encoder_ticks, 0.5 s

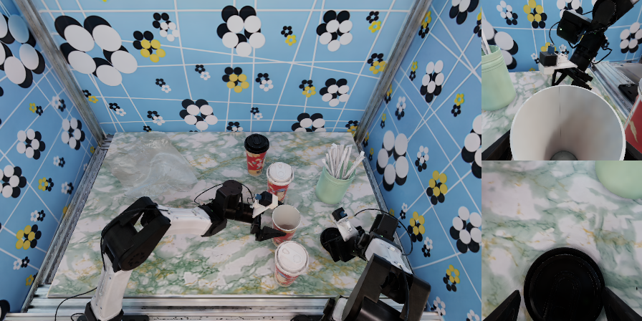R joints -34 76 29 -23 -30 -54, 248 -373 28, 52 23 -82, 42 -91 1, 82. L joints -48 122 70 38 48 11, 269 -179 135, -12 -98 -16, -99 12 1, 90. Camera -119 -56 885, 64 0 -77, 0 -100 0
1664,2907,2379,1787,1712,1439,82,1499,3434,2846,2479,2594,2170,90

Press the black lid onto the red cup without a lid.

1667,2942,2406,1778,1710,1429,81,1493,3438,2845,2474,2595,2171,91
